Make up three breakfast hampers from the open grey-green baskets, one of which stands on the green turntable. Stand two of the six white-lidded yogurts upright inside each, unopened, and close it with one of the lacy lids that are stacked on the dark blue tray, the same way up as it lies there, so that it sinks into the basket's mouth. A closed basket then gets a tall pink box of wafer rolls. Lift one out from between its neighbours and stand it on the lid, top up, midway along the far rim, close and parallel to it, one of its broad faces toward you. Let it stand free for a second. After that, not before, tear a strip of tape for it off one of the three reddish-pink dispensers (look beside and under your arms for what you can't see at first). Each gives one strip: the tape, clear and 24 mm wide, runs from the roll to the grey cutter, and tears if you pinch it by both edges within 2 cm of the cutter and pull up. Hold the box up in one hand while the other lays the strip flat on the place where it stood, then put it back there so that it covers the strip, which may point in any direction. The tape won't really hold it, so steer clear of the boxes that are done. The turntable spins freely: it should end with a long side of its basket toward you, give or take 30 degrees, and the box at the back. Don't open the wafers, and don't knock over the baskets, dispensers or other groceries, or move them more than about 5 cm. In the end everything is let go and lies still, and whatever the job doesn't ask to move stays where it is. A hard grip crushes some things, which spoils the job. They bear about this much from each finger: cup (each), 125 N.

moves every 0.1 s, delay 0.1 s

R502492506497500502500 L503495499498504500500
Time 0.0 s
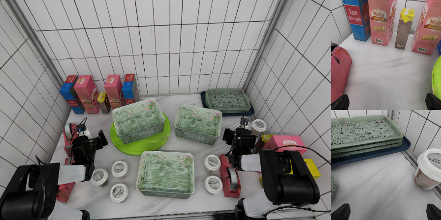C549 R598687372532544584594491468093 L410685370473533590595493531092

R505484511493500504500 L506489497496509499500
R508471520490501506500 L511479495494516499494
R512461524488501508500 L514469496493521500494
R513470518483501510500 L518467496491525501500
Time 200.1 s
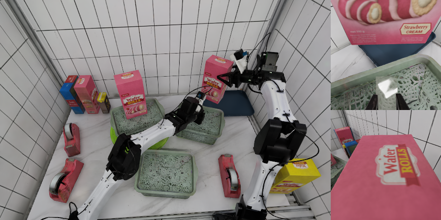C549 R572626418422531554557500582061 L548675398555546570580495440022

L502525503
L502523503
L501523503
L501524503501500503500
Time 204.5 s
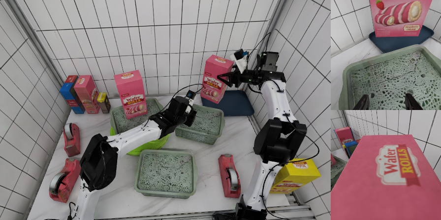C549 R572626417422531554557500582061 L531661386550548572583499444044

L475480487500496499500
R496500496500497500490 L472480488500495498500
R492500491500495500490 L469484487499495499500
R488500487500493500490 L461487484498494500500
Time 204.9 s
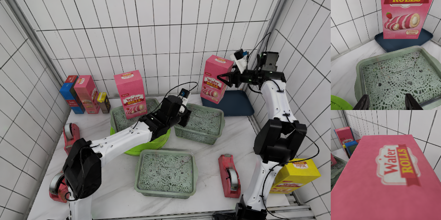C549 R571626417422531554557500582061 L524653380548546574584499446044

R490500489500494500490 L469487490499495500500
R485500484500491500490 L467485490500494499500
R479501479500488501490 L464489489499494499500
R473501474501486501490 L457493486498493501500
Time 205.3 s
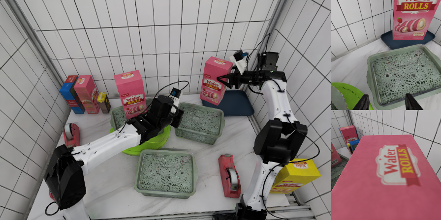C549 R570626414420532550553501585061 L515648375546546576586499449044

R476500478501488501490 L467493491499495500500
R476504477501487501490 L466492492500495500507
R477510477499486501490 L463496491499495500507
R476516476498485502490 L456499488498494501500
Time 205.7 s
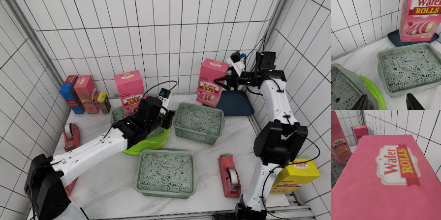C549 R564625409415531543544498590061 L505644371542545579588499453049

R480515481497488502490 L466497491499495500500
R484518486498490502490 L466496491500495500500
R489523490498492502490 L464500491499495500500
R491529492498493503490 L456504491498494501500
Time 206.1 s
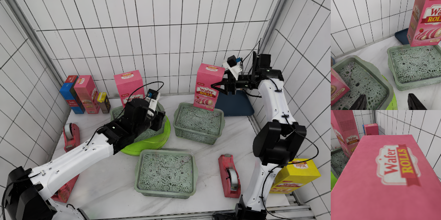C549 R560627404412531535536497593061 L494641367539544581591498457051

R492526494497494503490 L466503493499496500500
R492520495498495502490 L467502493499497500507
R493514497500496502490 L466506492499497500507
R493517497499496503490 L459508491499497501500
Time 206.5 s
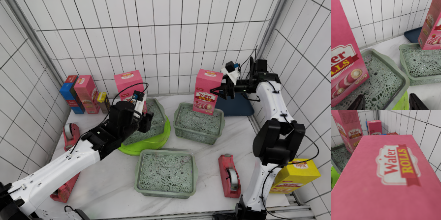C549 R559633403411532532533498594061 L481639365533543584593498464055

R493516497499496503490 L470507492
R494511497500497502490 L471506495499499501508
R494508497500497502490 L470509498499500501508
R493509497500497502490 L461513499499498501500
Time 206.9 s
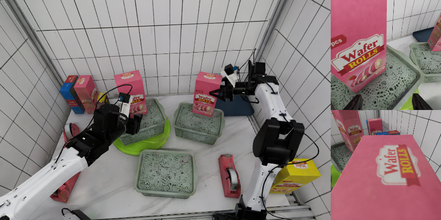C549 R559636403411532531533499595061 L469639363529542586595498469063

R493508497500497502490 L472511498
R493507497499497502490 L475508501500501500500
R494505496499497502490 L474509505501501500500
R494504496499497503490 L465512509501499500500
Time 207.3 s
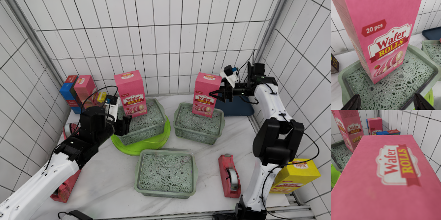C549 R559637403410532531532499595061 L457641363524543587597498474065

R494504496499497503490 L476509506
R494504496499497503490 L479505509503502499507
R495504497499498502490 L478505513504502499507
R496503498 L469508517505500499500
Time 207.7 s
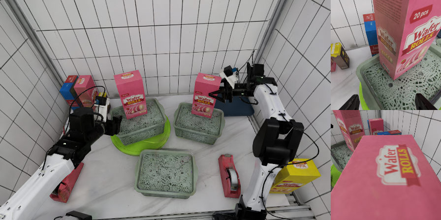C549 R558638403410531530531500595061 L446644366520543588598498479069

R498501499 L480507513504501499500
L482510516503502499500
L481512520503502499500
L471515525503500499500
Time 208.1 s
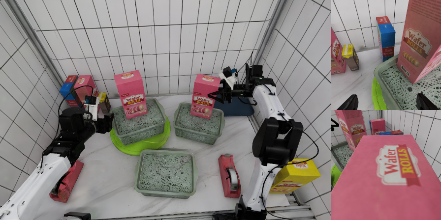C549 R557638403409530529530500595061 L436645370516539591599497483071

L480514519
L483513519503502500507
L482511522505502500507
L473514527505500500500
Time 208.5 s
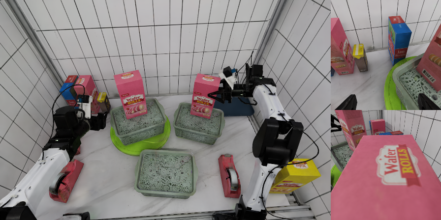C549 R557638402409530529530500595061 L427649376513537592599497487076

L480513521504501500500
L482510522504501500500
L481507524506501500500
L475509530506500499500
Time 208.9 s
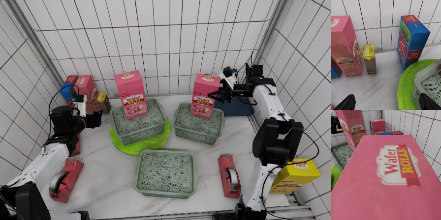C549 R557638402409530529530500595061 L418654382510536593600497491077

L480505525505500500500
L481499527507501500500
L480496529509501501500
L474500535509500501500
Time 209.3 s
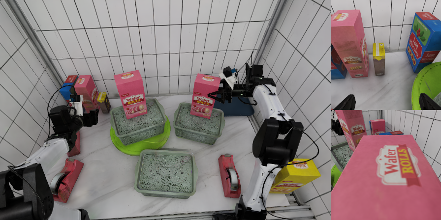C549 R557638402409530529530500595061 L410659389507535594600496494077

L480503526506500500500
L481504526506500500507
L480502529507500501507
L476503534507499501500
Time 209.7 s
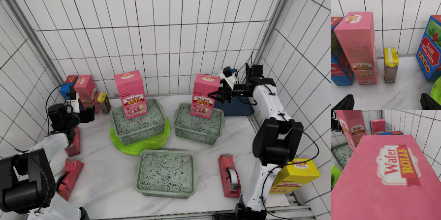C549 R557638402409530529530500595061 L402661396504531595600496497082

L480505527505499500500
L483505522505500500500
L486502520505500500500
L486502520505500500500
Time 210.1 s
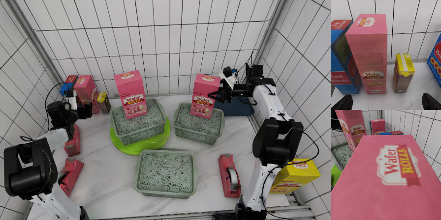C549 R557638402409530529530500595061 L395664404500528596600497500084

L488505517504501500500
L490506514503501499500
L491505512
L493504512
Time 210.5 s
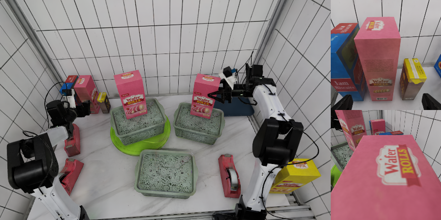C549 R557638402409530529530500595061 L391665408499526597600498502084

L494504511502501499500
L494505511
L493507510502501499500
L494507508
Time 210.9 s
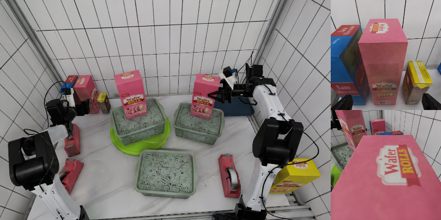C549 R557638402409530529530500595061 L389665410498524597600498502084

L496506506
L498504505
L499503505
L499503505
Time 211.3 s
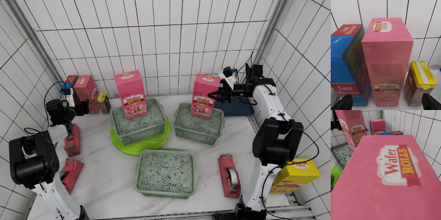C549 R557638402409530529530500595061 L388666411498524597600498503084

L500504503
L500503501
hold
hold
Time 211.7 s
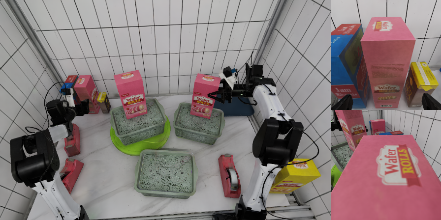C549 R557638402409530529530500595061 L388667412499523597600497501084

hold
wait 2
R500504500
R499508500500499500490
R499511501500498500490
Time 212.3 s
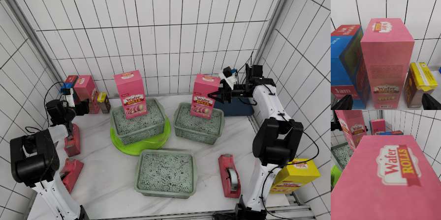C549 R557639402409530529530501595061 L388666412500523597600497501084

R498511502502497500490
R498512502502497500490
R498514502
R498513502499498501532
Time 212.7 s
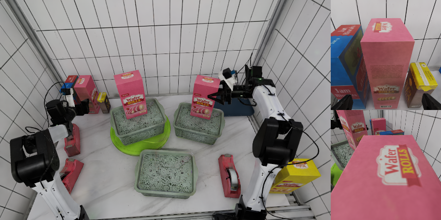C549 R557640402409530528529499596061 L388666412500523597600497501084

R498512503499498501532
R498509503500498501521
R498509503
R498509503
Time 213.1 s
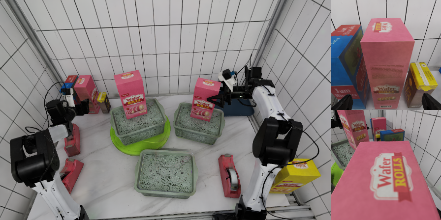C549 R557640402409530528529499596092 L388666412500523597600497501084

R498509503
R504509501 L501504506
R511508498499500501500 L501507511
R521504493 L502510520
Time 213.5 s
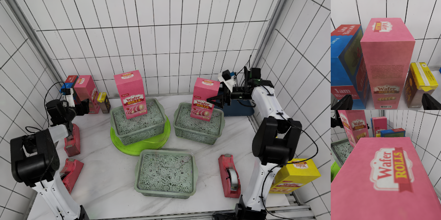C549 R557642402409530527528499596092 L388666412500523597600497501084

R529498489500502500500 L505510524
R537497488500504500500 L505506527
R538498486499504501500 L507503527
R527500474499503501500 L507500525
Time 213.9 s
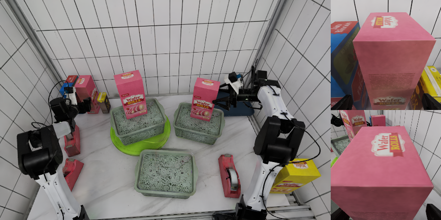C549 R565643400409531529530499595092 L387670420500522597600497501084

R516500463 L505501523
R507500464 L504503516
R499491459501501501500 L504505512
R495486456503501501500 L504506510497500499500
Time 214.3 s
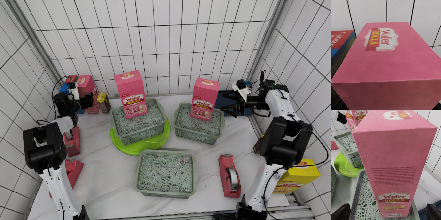C549 R571647392410531530532502595092 L388669428500521598600498500084

R492487450503502501500 L504506511
R497486466505502500500 L505505509
R494489468504502501500 L506505506
R491492468504501501500 L506505505
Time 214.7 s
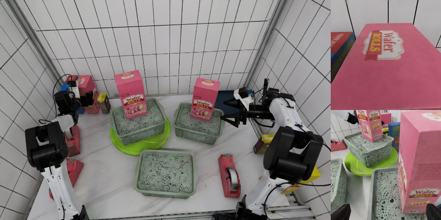C549 R569646379410530531533501594092 L387669431500521598600497500084

R486495460502501502500 L505504505
R491491471503501501500 L505504504
R487489472504501502500 L504505502
R482492472503501503500 L505505502
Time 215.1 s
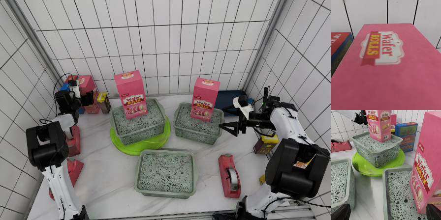C549 R565645368410529531533500594092 L388670432501522598600497500084

R475495465501501504500 L505504502
R482491476502500503500 L505504502
R480489478502499502500 L504503501
R478493478501497503500 L502502500
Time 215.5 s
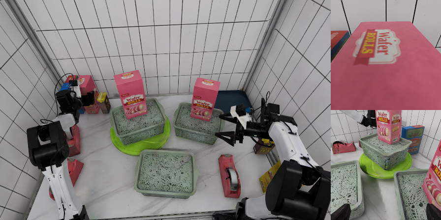C549 R559645358409526532533498594092 L389670432501523597600497500084

R471497469499496503500
R479494477500497502500
R480492477501497502500
R478495476500496502500
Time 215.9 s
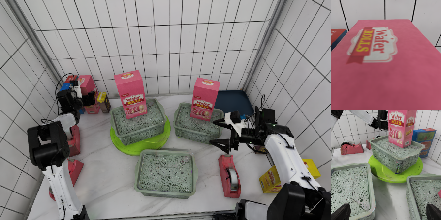C549 R552645350407525528528498596092 L389671432500523597600497500084

R473498471498494502500
R479495478499496502500
R484495483499497501500
R487498486498498501500
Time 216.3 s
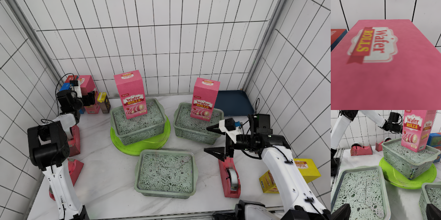C549 R544644342405523521521497598092 L389671432500523597600497500084

R486499486498497500500
R488499488
R491499491499499499500
R494501494
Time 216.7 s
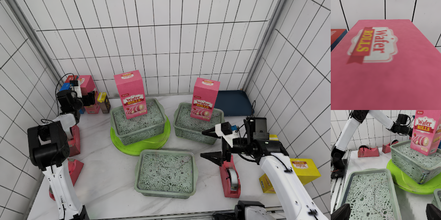C549 R539644336404522516516499599092 L389671432500523597600497500084

R495502496499501499500
R496502496
R496501497500501498500
R496500497
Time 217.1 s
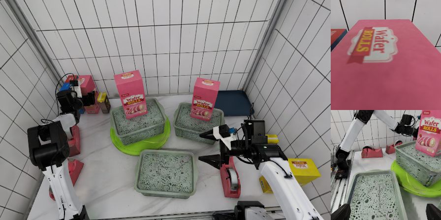C549 R537644334403521513514500599092 L389671432500523597600497500084

R497501499
R499502500500502498500
R501502502500503498500
R502502503500503498500
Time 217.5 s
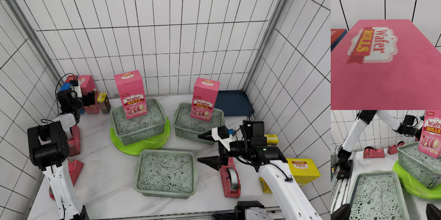C549 R536643333403521512512499599092 L389671432500523597600497500084

R502502503500503498500
R502502503500503498500
R501502502500502498500
hold
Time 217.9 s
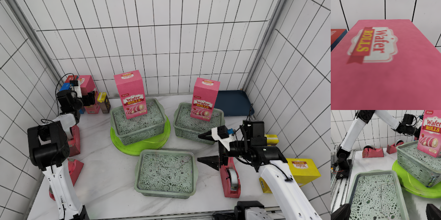C549 R536644333403522513513499599092 L389671432500523597600497500084

hold
hold
hold
hold
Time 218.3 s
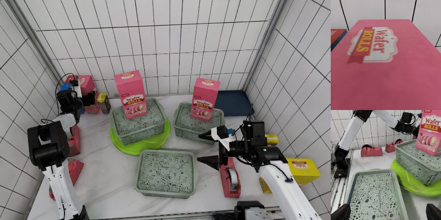C549 R536644333404523514515499599092 L389671432500523597600497500084

L500500500500500500468
L500500500500500500468
L500500500500500500483
L500500500500500500491
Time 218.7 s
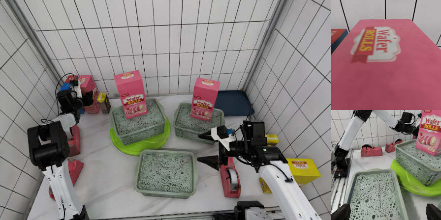C549 R536644333404523515515499599092 L389671432500523597600497501062

L500500500500500500491
L500500500500500500491
L500487500
L500474500
L500452500
L500432500
L501412499
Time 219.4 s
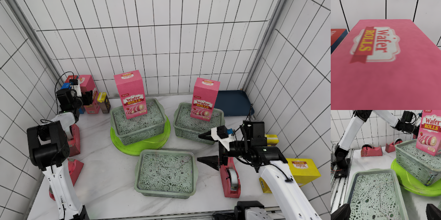C549 R536644333404523514515499599092 L389669433500527596600496501062

L501420496505500501490
L502417494505500501490
L503421493
L503418495
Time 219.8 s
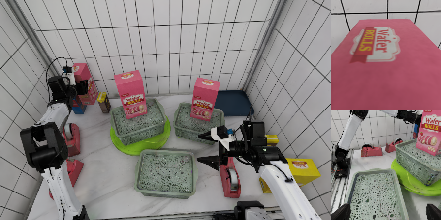C549 R536644333404523514515499599092 L388652434500524597600497501061

L503436493
L504463493
L504494493496500499490
L503501494496500499490
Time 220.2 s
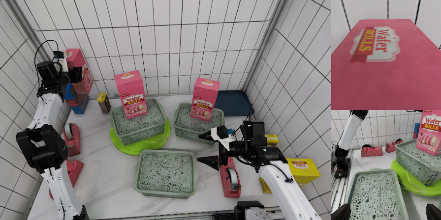C549 R536644333404523514515499599092 L388632434500521598600498501061

L503494495
L502490496
L502489497
L502488497
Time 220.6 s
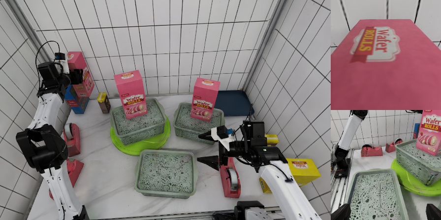C549 R536644333404523514515499599092 L388635433500525597600497501061

L501488497
L501487497
L500488497
L500489498
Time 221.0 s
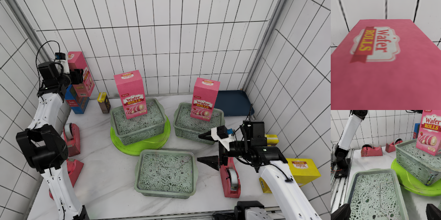C549 R536644333404523514515499599092 L389634433501525597600497500061

L500493499
L500498500
hold
hold
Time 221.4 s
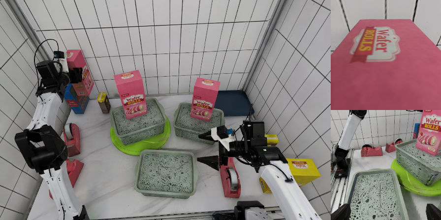C549 R536644333404523514515499599092 L389632433500523597600497500061

L503497487500503500490
L508494474500507500490
L511491462500510500490
L514484458502513500490
L513483457503514501490
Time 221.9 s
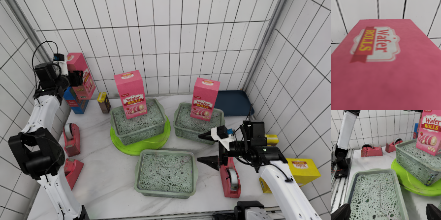C549 R536644333404523514515499599092 L392631425505526596600495496061

L509491470502512502490
L512497471501513502490
L514502469500514502490
L516507462498515501490
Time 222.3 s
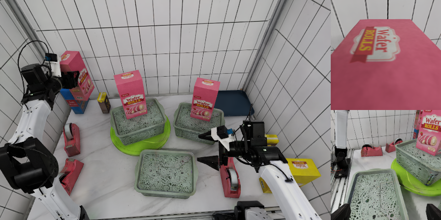C549 R536644333404523514515499599092 L396624413514523596599495487061

L512503470499512501490
L514499469500513501490
L517502466499515501490
L518507460497516501490
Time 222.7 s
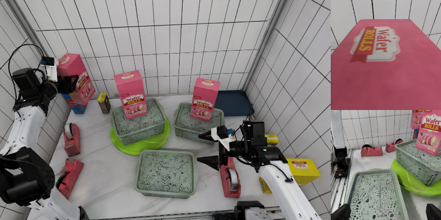C549 R536644333404523514515499599092 L400620403523521595597497477061

L514508469497513500490
L516507468497514500490
L519508466496515500490
L521510460495517500490
